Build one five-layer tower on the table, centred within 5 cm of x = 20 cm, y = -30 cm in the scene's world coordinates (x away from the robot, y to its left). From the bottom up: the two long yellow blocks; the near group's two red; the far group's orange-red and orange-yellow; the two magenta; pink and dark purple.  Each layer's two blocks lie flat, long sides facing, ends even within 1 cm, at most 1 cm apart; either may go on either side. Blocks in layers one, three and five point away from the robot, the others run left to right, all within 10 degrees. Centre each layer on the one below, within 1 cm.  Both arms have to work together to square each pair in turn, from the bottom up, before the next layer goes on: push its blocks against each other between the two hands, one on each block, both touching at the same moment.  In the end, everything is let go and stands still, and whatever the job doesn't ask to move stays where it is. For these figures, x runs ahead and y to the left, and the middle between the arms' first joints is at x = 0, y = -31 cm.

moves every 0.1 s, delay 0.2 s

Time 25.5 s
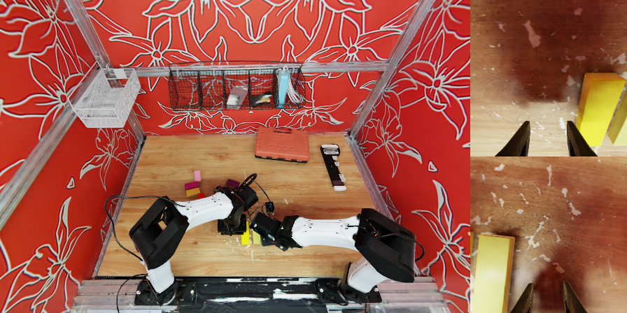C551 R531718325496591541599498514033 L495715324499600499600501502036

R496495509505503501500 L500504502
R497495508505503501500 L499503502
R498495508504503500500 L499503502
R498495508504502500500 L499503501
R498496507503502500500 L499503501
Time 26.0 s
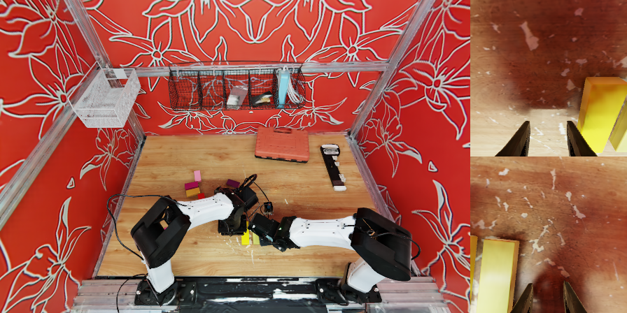C551 R530718326496590543599498513033 L495716325500600499600500502036

R499497505
R499498503
R500499501
hold
hold
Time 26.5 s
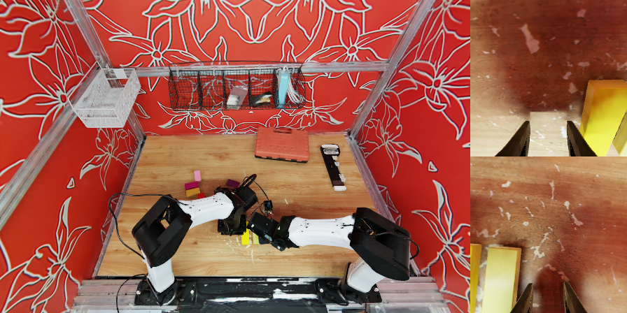C551 R530717328497589546599498511033 L495717325499600499600501501036

hold
R500501499500500500540 L500500499500500500540
R500501499500500500540 L500500500500500500540
R500501500500500500526 L500500500500499500531
R500501499500499500506 L501500500500500500510
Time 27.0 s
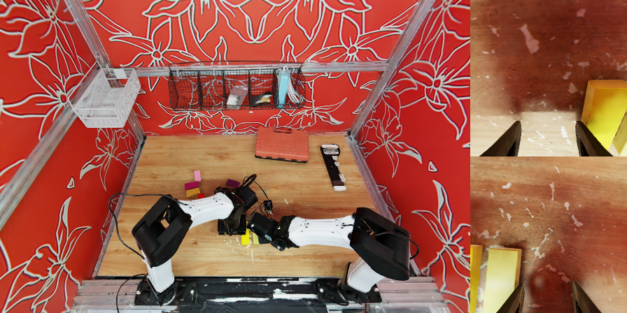C551 R530717328497589546599498511061 L495717325499600498600501501064

L502500500500500499505
R497501499 L504500500
R497501499 L504500500
R500500500500500500500 L500500500500500500500
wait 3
R499499500500500500460 L501499500500500500462
R499499500500500501460 L501499500500500500462
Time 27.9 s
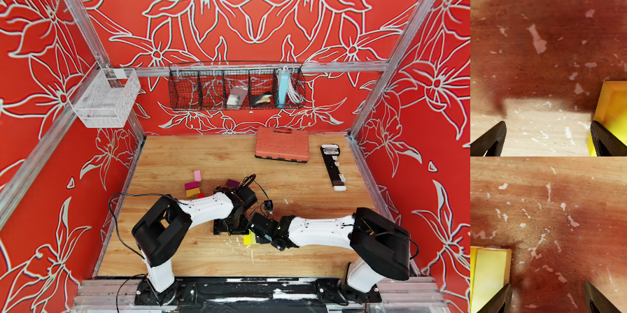C551 R530717328498589546599497511076 L494717325498600498600502501084

R499491500501500502474 L500490501502500499480
R500483500502500504495 L499482501504500497500
R501470500501500502500 L499469501502500499500
R503458499500500499500 L498457500501500500500
R515466497493498502500 L485457499500498501500
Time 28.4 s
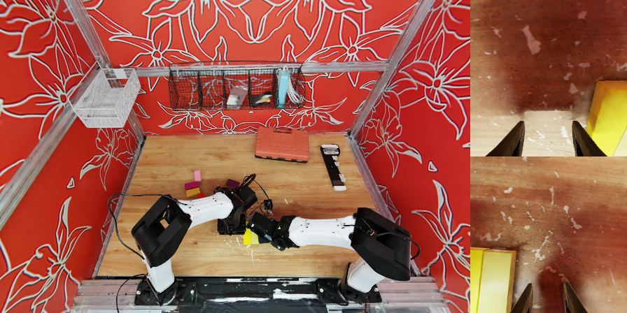C551 R529715329496588547599499511033 L495716325500600499600500501047

R529479495486497506500 L470462496500497501500
R544493491480496509500 L454473493499491502500
R548502488477495510500 L447483491499487503500
R542505483476492513500 L446491489498485503500
R536504481477491515500 L449493490498484503500
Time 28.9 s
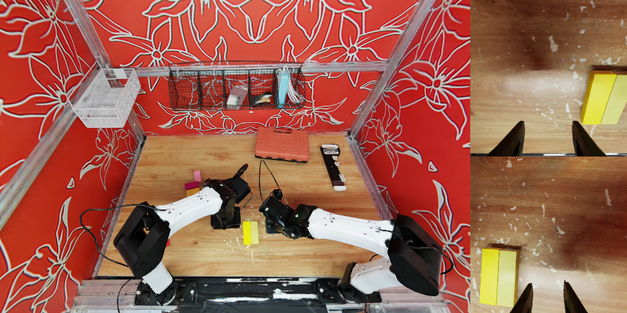C551 R536704331486591540599511508033 L489704327503600501600497507047

R533503480477491517500 L451492492499483502500
R531502479478491518500 L452492492500482502500
R530501478478492520500 L451494491500482502500
R529499477478492521500 L451494490499482502500
R516499477483492516500 L451495491499482502500
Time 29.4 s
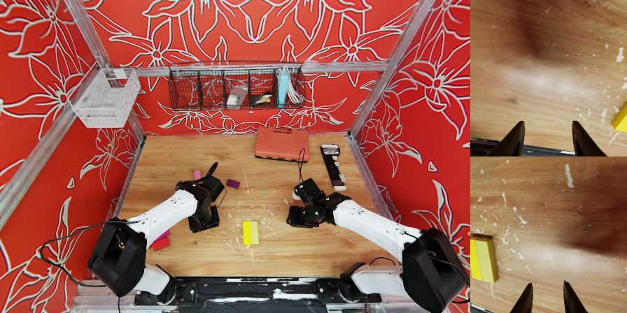C551 R553705331469594516595531502033 L470703325502600500596499529047

R502499478488491511500 L452495490499483502500
R492495483494491507500 L452495489499484502500
R493494488497494505500 L453495489499485501500
R496495491497496504500 L453496489499486501500
R497495493498497503500 L454496488499486501500
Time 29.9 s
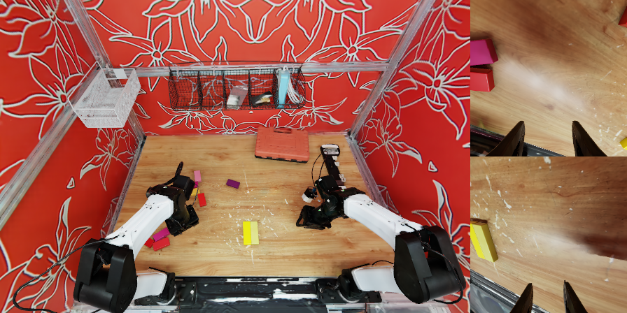C551 R559706328457590502590543499033 L451702324502600500584498555047

R498496494498498502500 L456496488498487501500
R499497497 L457496488498487501500
R500498499 L457496488498487501500
L457496489499487501500
L459496491499488501500
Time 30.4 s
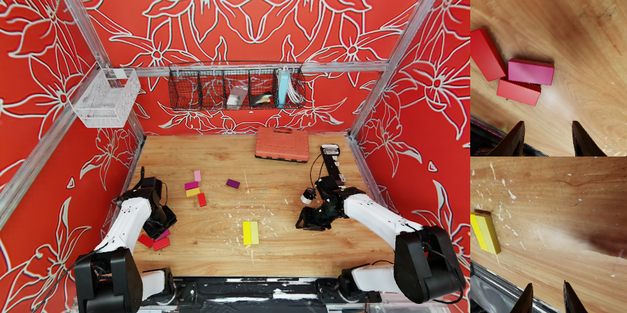C551 R558705326454589498589546501033 L432702322502600501567498574047

L463496494499490501500
L471495498499493501500
L475497500500494502500
L479499500501494502500
L481500500501494502500
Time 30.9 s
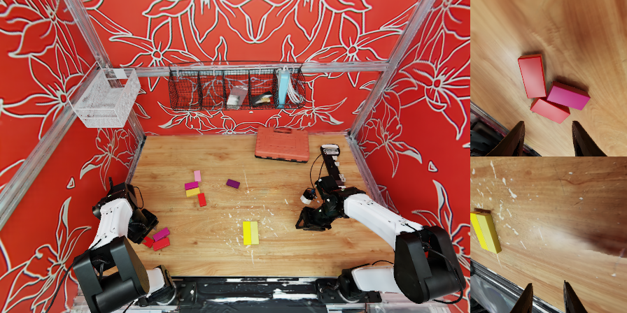C551 R558705325454589498589546501033 L418703319503600499552500585047

L483500501501495502500
L486500501501496502500
L489498501501497502500
L492499501501498502500
L494502501
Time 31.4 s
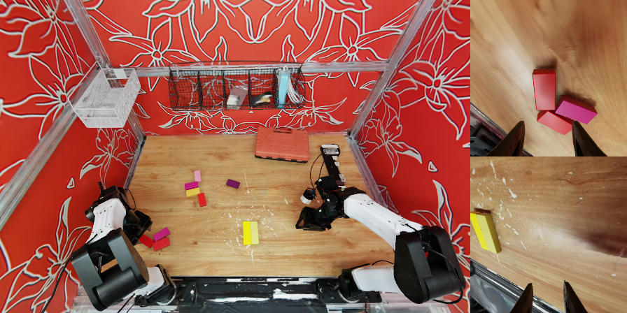C551 R558705325454589498589546501033 L412704318503600499545500589047

L496505501
L497506499
L498504497
L499502496
L498500497
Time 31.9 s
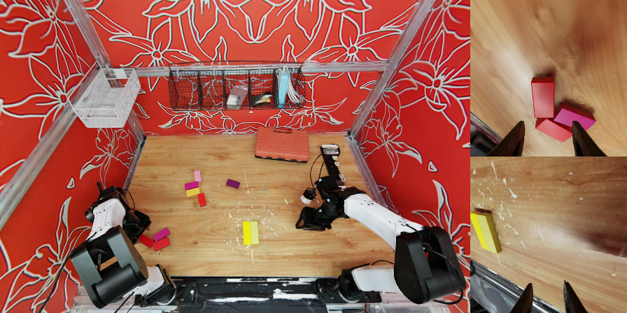C551 R558704325454589498589546502033 L411706319502600500544499590047

L499500496
L499500496
L499500495
L499500496
L500500496
L500499497
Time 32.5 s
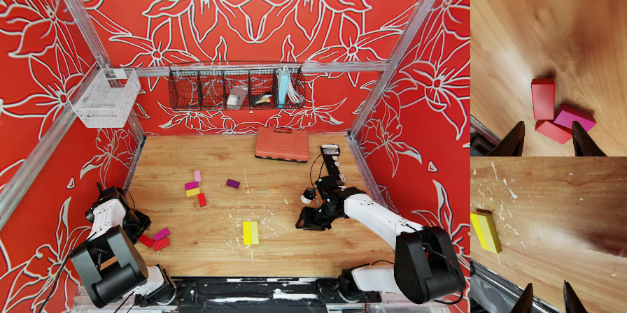C551 R558704326454589498589546502033 L411706319502600500544499590047

L500499498
hold
hold
hold
L499508500501501501500
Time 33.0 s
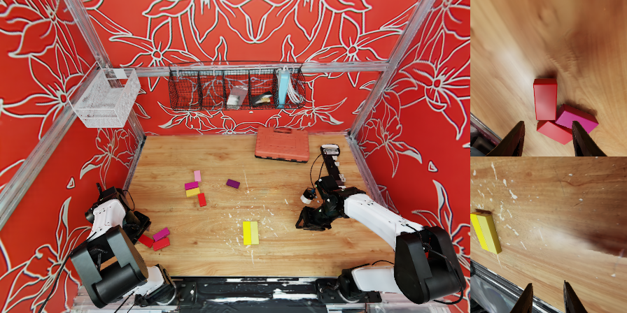C551 R558704326454589498589546501033 L410707319502600500543500590047

L497515499
L497516500501500502500
L495515504502500502500
L495514506502500502500
L496514505
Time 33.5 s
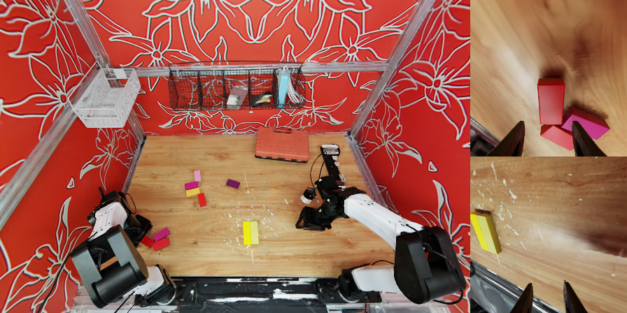C551 R558704326454589498589546501033 L411710317502600498544501590047

L497513504
L497509505
L498509504
L498510503
L499512502
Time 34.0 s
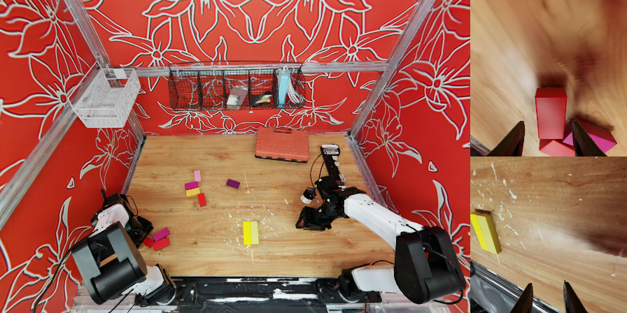C551 R558704326454589498589546501033 L411714317501600499544500590047

L499510502
L498507503
L498504504
L498503503
L499503502
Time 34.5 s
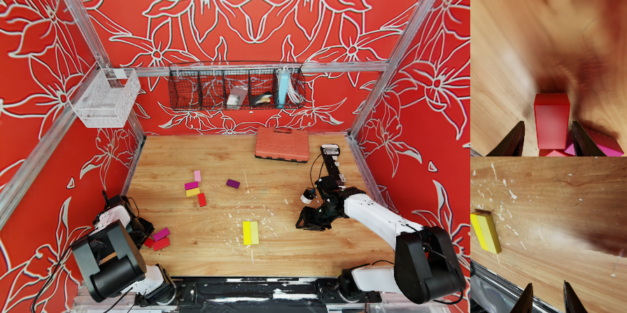C551 R558704326454589498589546501033 L411717317500600499544500590047

L499503502
L500503502
L500502501
hold
hold
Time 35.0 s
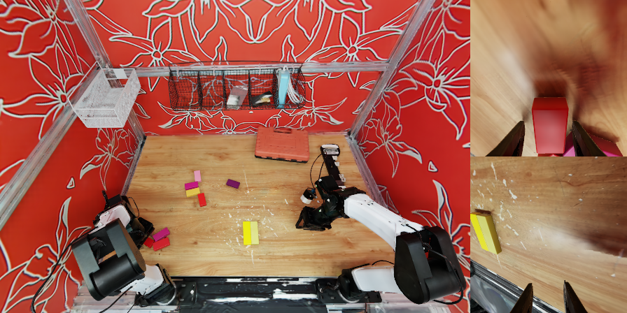C551 R558704326454589498589546501033 L410717317500600500544500590047

hold
L500500500499500499468
L500501500499500499468
L500500500500500499483
L500499500500500499487
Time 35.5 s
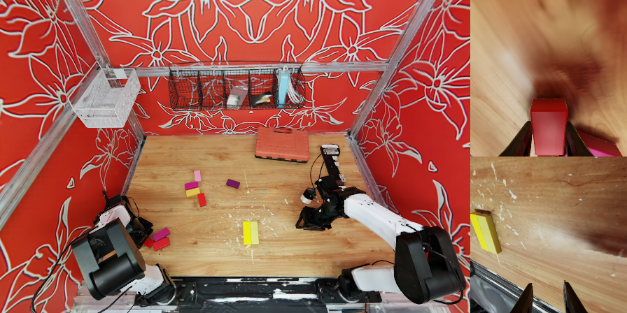C551 R558704326454589498589546501033 L410717317500600500544500590030

L501493499499500499487
L502487498499500499487
L501479500
L500471502
L504466504502506501490
L510464503502513501490
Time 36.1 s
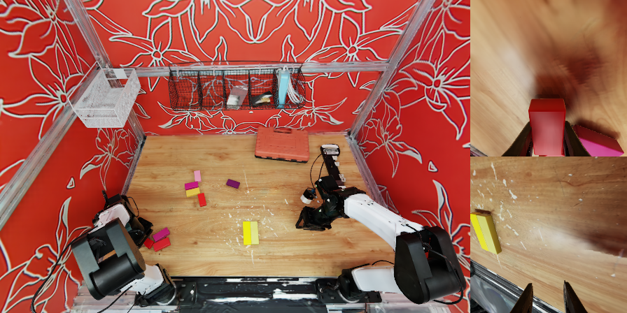C551 R558704326454589498589546501033 L411716317502600498544501590029

L521471501501520500490
L530479501500525500490
L535486501500527500490
L535489502500527500490
L535492501500526500490
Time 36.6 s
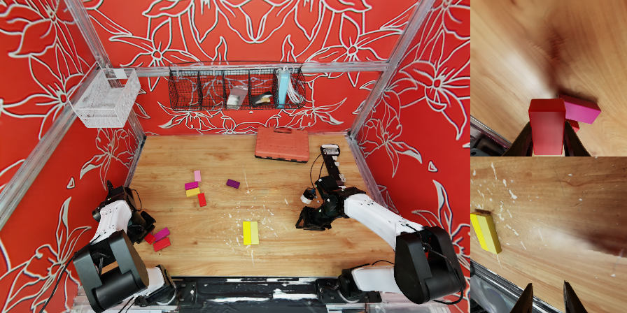C551 R558704326454589498589546501033 L417706319501600499561500579029

L535494500500526500490
L535495499500526500490
L535496499500526500490
L534496499500525500490
L534496499501525499490
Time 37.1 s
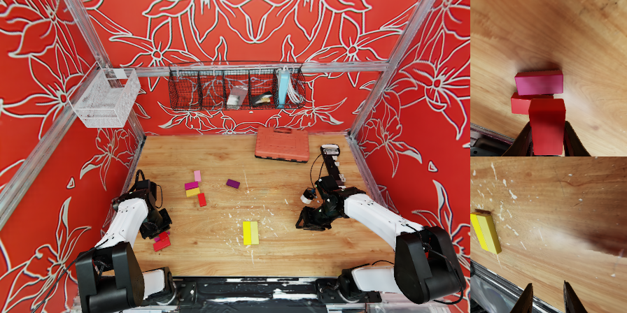C551 R558704326454589498589546501033 L431705321500600499585501552029

L533496500501525499490
L534496501501526499490
L535495502501526499490
L535495504501526499490
L535494507501525499490
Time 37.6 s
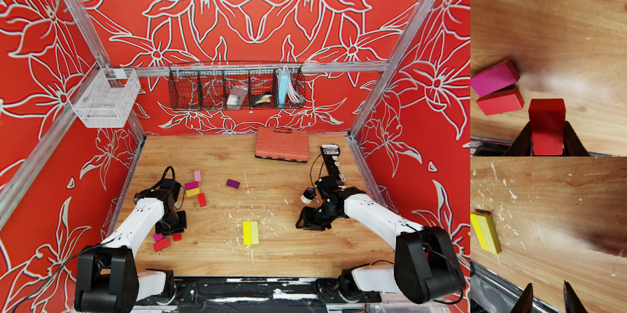C551 R558704326454589498589546501033 L445705321500600498598501519029

L535493509502525498490
L536493509502526498490
L537493509503526498490
L538493509503527498490
L538493509502527498490
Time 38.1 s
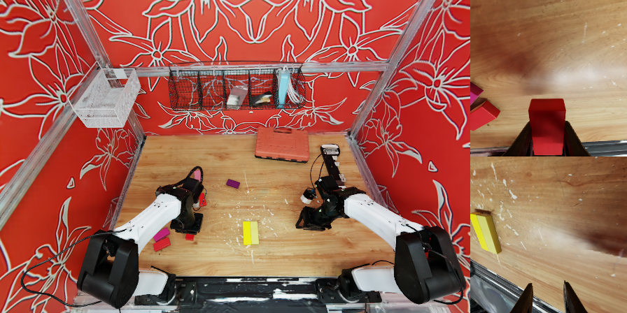C551 R558704326454589498589546501033 L458705322498600496599501485029

L538493510502527497490
L538493510502527497490
L538493509502527497490
L539493508502527497490
L539494508502527497490
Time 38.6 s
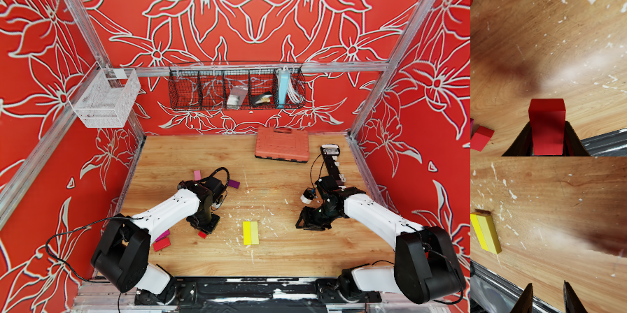C551 R558704326454589498589546501033 L471704324497600496588501452029

L539494508502528497490
L539494508502528497490
L539493507502528497490
L539493507502528497490
L539493506501529497490
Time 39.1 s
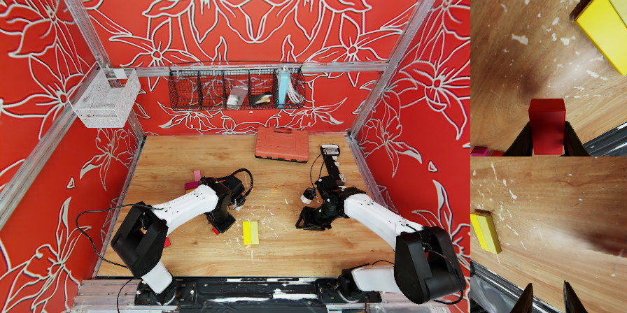C551 R558704326454589498589546501033 L485704326497600497566500425029

L538494506501529498490
L538495504500529498490
L536496503500529499490
L536497502500529499490
L533502502500528499490
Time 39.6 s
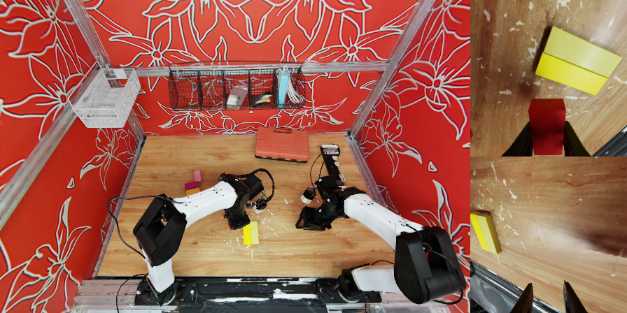C551 R558704326454589498589546501033 L500704329498600499536500407029

L529505501500526499490
L522505500499521499490
L516507501500514499490
L512507501500508498490
L509507501501504498490
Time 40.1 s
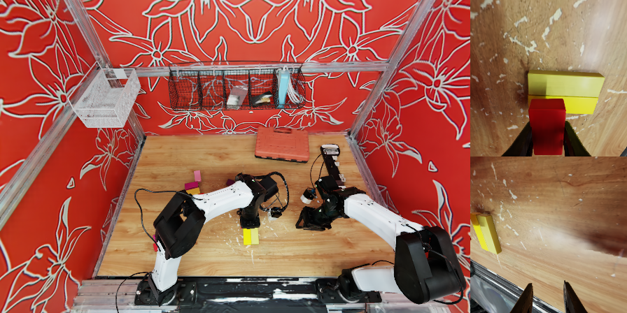C551 R558704326454589498589546501033 L510707330497600498507498400028

L509507501501503498490
L508508500501502498490
L506510499
L505511498
L504510497
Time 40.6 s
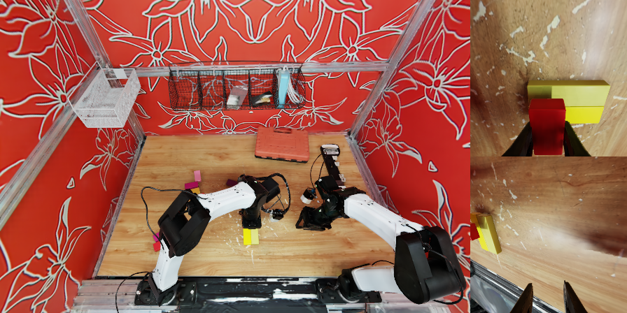C551 R558704326454589498589546501033 L512710331498600499503499400028

L504507497
L504504498
L504502498
L503502498
L503502497
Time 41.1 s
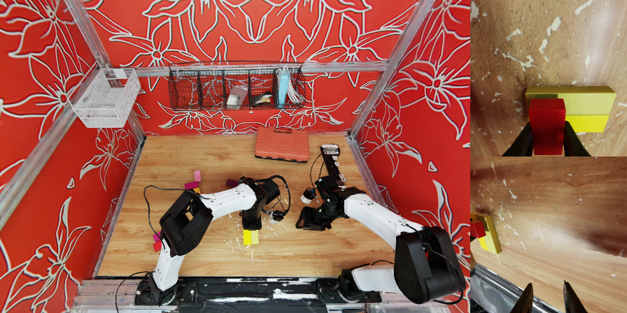C551 R558704326454589498589546501033 L512712331498600499503499400028

L503502497
L502501497
L501501498
hold
hold
hold
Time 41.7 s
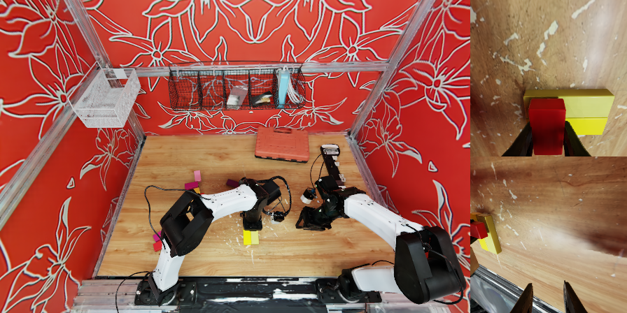C551 R558704326454589498589546501033 L513713330498600499502499400028

L500499500499500499514
L501498500500500499507
L501488500501500497500
L502478501503500495500
L501467500502500497500
L501455500500500498500
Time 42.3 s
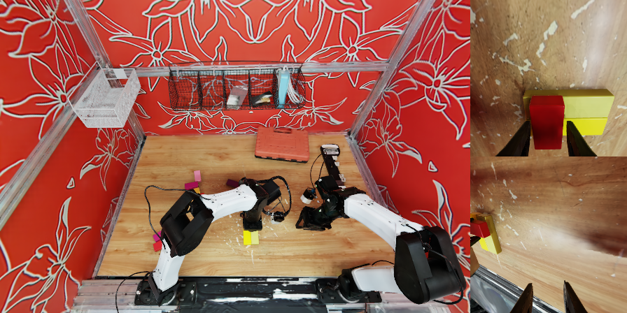C551 R558704326454589498589546501033 L513713330498600499501499400035

L492453499500498498500
L482456498501495498500
L468467492500488499500
L460477492500480499500
L457485492500474500540
